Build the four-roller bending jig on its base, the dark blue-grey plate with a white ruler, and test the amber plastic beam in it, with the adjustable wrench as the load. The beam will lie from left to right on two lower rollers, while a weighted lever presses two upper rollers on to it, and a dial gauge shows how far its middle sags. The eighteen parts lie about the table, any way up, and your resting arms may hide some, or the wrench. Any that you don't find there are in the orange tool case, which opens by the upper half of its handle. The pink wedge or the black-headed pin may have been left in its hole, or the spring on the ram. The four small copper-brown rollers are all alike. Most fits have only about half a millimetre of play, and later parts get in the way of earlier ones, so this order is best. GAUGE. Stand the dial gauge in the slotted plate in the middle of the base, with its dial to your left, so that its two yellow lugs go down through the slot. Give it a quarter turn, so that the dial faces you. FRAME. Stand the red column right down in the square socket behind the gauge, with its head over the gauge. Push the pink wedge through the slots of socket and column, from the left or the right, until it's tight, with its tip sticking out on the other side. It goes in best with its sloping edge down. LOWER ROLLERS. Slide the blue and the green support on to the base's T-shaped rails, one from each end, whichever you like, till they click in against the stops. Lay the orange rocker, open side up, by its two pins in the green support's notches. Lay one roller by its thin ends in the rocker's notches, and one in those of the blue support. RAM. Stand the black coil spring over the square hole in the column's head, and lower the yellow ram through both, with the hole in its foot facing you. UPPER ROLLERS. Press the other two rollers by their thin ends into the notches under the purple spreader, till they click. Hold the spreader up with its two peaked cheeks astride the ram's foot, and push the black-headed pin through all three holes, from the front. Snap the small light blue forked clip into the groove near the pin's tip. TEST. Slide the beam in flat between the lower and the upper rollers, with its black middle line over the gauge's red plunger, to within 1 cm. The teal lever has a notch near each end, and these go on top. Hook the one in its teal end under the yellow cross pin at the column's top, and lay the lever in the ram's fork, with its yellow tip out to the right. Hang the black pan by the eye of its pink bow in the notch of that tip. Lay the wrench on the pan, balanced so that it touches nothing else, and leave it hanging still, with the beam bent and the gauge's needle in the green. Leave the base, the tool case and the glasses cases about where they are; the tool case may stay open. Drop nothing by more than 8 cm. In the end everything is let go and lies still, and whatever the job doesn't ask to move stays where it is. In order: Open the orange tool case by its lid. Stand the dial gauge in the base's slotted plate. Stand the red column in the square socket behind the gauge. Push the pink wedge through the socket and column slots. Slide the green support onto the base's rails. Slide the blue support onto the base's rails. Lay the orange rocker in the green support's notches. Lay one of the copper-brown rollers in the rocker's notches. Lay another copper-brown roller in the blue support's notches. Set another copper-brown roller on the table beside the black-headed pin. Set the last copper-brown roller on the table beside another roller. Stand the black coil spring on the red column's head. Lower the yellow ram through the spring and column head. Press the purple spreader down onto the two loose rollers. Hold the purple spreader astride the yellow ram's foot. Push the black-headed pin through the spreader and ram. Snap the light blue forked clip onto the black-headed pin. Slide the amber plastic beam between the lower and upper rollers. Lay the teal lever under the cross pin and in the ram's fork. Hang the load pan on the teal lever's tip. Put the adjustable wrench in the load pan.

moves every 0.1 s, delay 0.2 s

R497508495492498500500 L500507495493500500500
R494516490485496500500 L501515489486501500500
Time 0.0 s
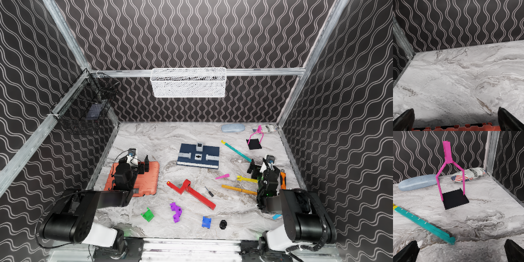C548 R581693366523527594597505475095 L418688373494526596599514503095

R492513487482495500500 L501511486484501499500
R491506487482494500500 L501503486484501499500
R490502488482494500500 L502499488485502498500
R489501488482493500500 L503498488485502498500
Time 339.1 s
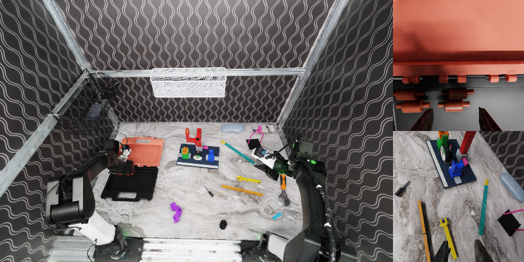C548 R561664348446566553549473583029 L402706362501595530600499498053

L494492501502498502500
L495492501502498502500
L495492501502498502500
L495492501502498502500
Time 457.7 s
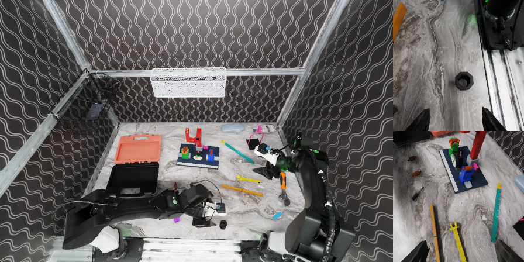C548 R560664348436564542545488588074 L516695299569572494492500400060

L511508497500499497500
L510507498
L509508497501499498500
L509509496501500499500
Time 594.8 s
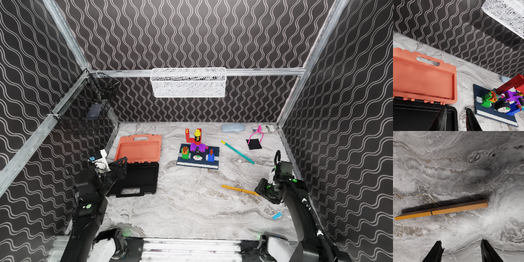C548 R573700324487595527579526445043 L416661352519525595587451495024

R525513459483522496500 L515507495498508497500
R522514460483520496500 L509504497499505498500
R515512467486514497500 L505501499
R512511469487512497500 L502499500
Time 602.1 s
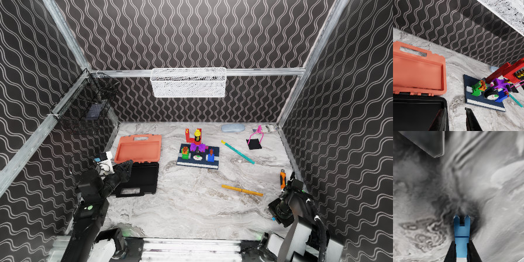C548 R583714305500600500552500415012 L421663350528527592585449489024

R459489505500487500490
R465492504500490500490
R465493506501490500490
R464493507501489500490
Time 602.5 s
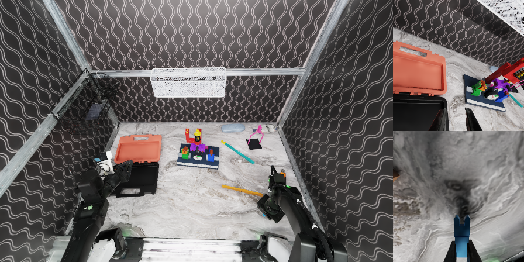C548 R571713307500600500567500426012 L421663350528527592585449489024

R465492508502489500490
R469492510502490500490
R472492512503492500490
R472492513503491501490
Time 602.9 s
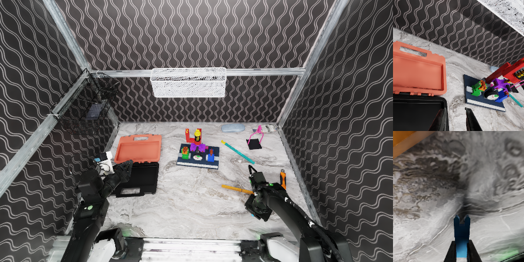C548 R559713308500600498578499438012 L421663350528527592585449489024

R471492513503491501490
R470492513503490501490
R469492512503489501490
R469493512503489501490
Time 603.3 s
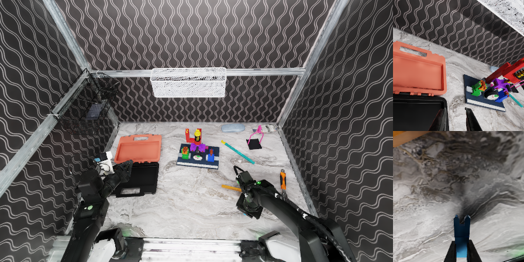C548 R550713309500600498586499449012 L421663350528527592585449489024

R469493512503489501490
R469493512503489501490
R469492512503489502490
R469492511502488502490
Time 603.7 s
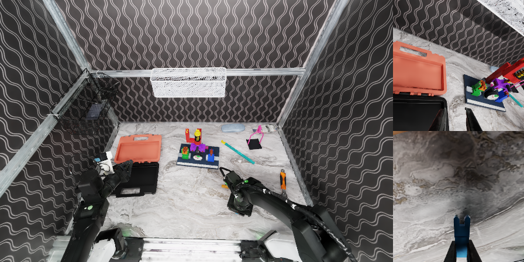C548 R541713311501600498592499462012 L421663350528527592585449489024

R469492511502488502490
R463493510502485501490
R457493510501482501490
R459493510501482501490
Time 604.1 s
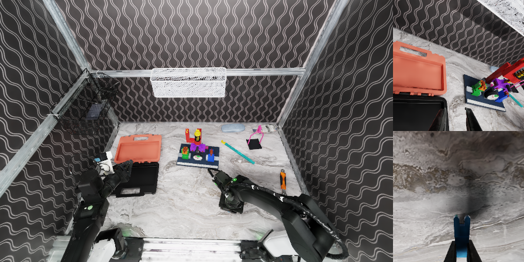C548 R531712313501600498596499474012 L421663350528527592585449489024

R459493511501482502490
R459492510501481502490
R464493508501483501490
R463493508500483501490
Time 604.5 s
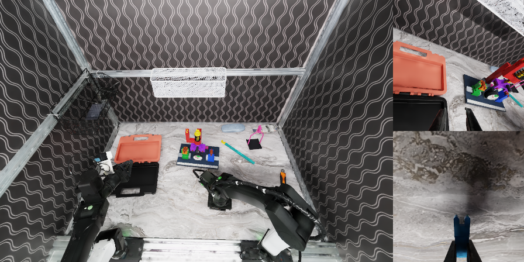C548 R516712316500600498600499494012 L421663350528527592585449489024

R466493506500484500490
R474493506500487500490
R477496504500488501490
R482498504500490500490
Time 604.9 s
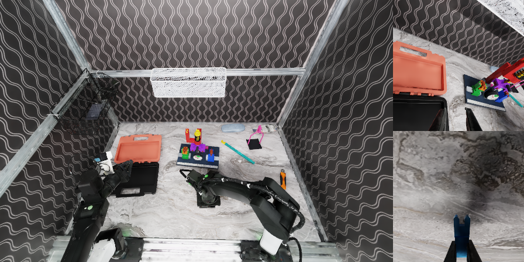C548 R506712318499600499600501507012 L421663350528527592585449489024

R484498504500492500490
R487502504500494500490
R492504503500495501490
R493506504501496501490
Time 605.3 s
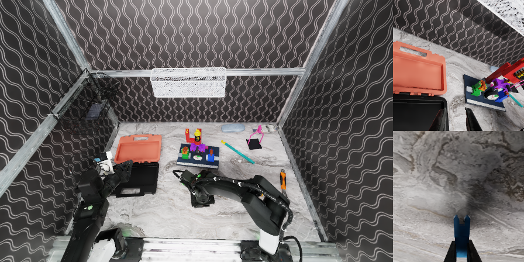C548 R502714319500600499599500514012 L421663350528527592585449489024

R492504504501497502490
R494505503
R497506502
R499507500
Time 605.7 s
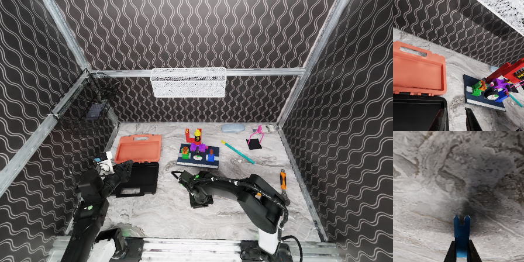C548 R500716319499600499599501515012 L421663350528527592585449489024

R501506499
R501505499499498499490
R501503499
R501502499
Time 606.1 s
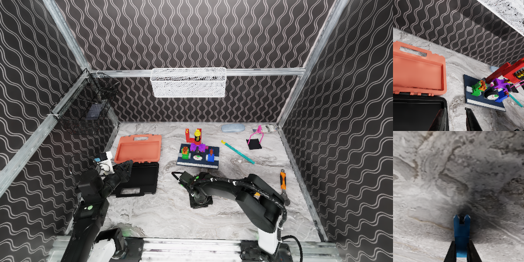C548 R500718319499600500599501515012 L421663350528527592585449489024

hold
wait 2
R501500500499498499531 L502507498495498501500
R501500500499498499532 L504514496490495502500
R502498499499499498524 L514522492484494504500
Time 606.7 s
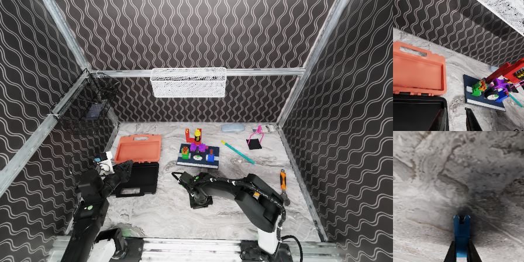C548 R500718319499600499599501516018 L421664350528527592585449489024

R503494498 L522524489480493506500
R503494499 L513515492485492505500
R502489499 L511513493486490505507
R501484500 L512514493485489505507
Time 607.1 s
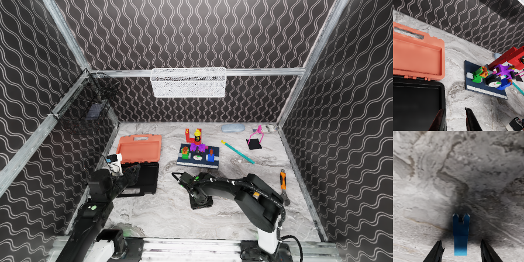C548 R501718319500600498599500517042 L432670346531542586588452492024

R500482501500500499500 L519513492485492505500
R501476504501501500500 L521513492484493505500
R502470507503502501500 L519514492484492505500
R504469507503502502500 L519513492485492505500
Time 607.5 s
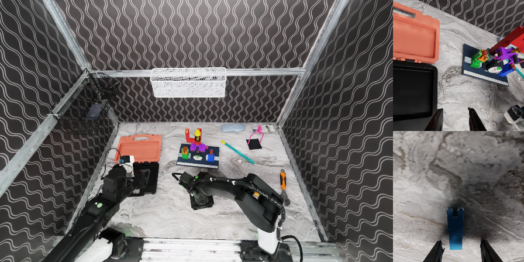C548 R502716318503600496599498517042 L442676343526557578591458500030

R513464512506505503500 L523514490485494505507
R520462516509507504500 L524516490484494505507
R525463519510508504500 L523513490485494505500
R532466519510510503500 L523513491485494505500
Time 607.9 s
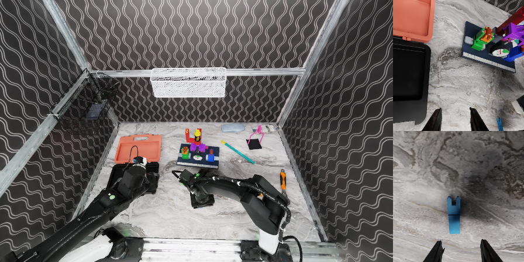C548 R503710320500600499599500515042 L451681339524570567593463504037

R537470518510510502500 L522514490484494506500
R541471518510511501500 L524515489484495506500
R542470519511511502500 L525516488483495507506
R541469519511511502500 L524516486483496507506
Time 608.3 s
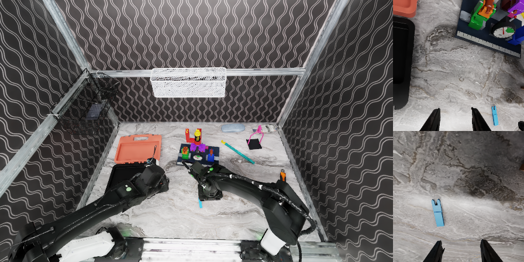C548 R513701325496600508600504504042 L462686336521581555595469509037

R541470519511510502500 L524517486483496508500
R540470518511510502500 L525517484482497508500
R540471518511510502500 L526518483482497508500
R540471517511510502500 L525518483481497508500
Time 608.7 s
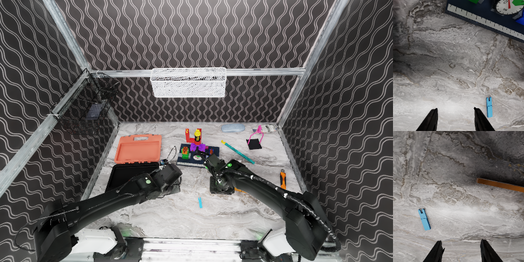C548 R525692331494598518599508493042 L473691333516590541597477512043

R539470517511510503500 L523518482481497509500
R539470517511510503500 L523518482481497509500
R538470518511510503500 L522518481482498510500
R536469518511510504500 L520518482483498510500
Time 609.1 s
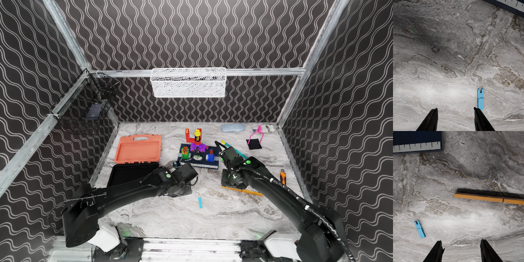C548 R539684336494596529597512481042 L485696329511596524598485514043

R534467520512510504500 L517517483484498510500
R531464520513509505500 L514515484485498510500
R528463520513508505500 L511513485486498509500
R525465518513507505500 L507512487488498509500
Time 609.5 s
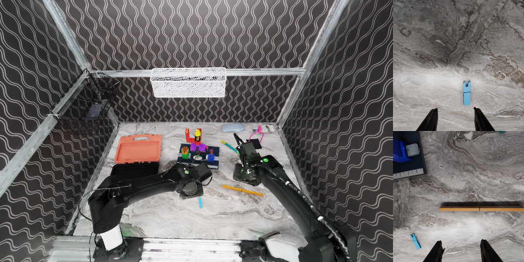C548 R549679340496594535594515471042 L494700327508599513598490515043

R521468516512506504500 L503511488490498509500
R514473513510504503500 L499509489492498508500
R511474512510503503500 L497508491493498508500
R510475511510503503500 L496506492495498507500
